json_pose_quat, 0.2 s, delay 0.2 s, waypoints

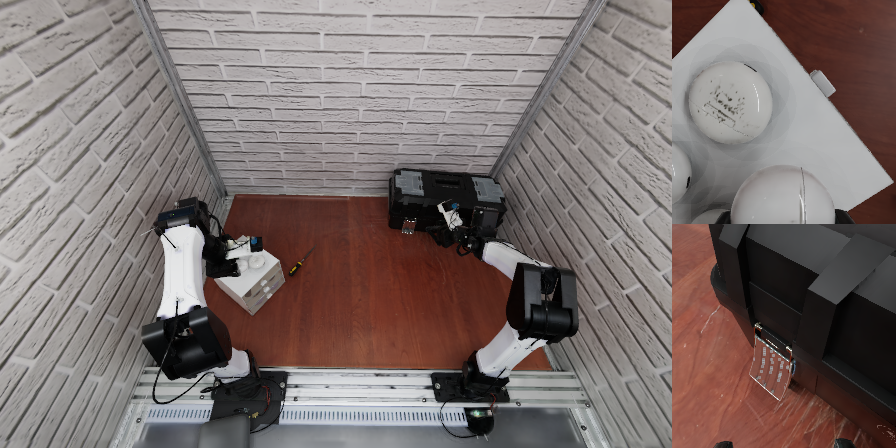R 468 -275 139, 71 48 -52, 55 -83 -2, 43. L 261 354 209, 16 -21 -96, -96 -24 -10, 40. Camera -121 81 877, 63 -1 -78, 0 -100 2
{"right": {"position": [0.468, -0.275, 0.139], "rotation": [0.148, -0.835, -0.247, -0.469], "gripper": 0.043}, "left": {"position": [0.261, 0.354, 0.209], "rotation": [0.035, 0.777, -0.615, 0.128], "gripper": 0.040}}

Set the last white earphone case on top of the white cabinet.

{"right": {"position": [0.469, -0.276, 0.139], "rotation": [0.148, -0.835, -0.247, -0.470], "gripper": 0.044}, "left": {"position": [0.256, 0.354, 0.180], "rotation": [0.067, 0.780, -0.613, 0.104], "gripper": 0.000}}
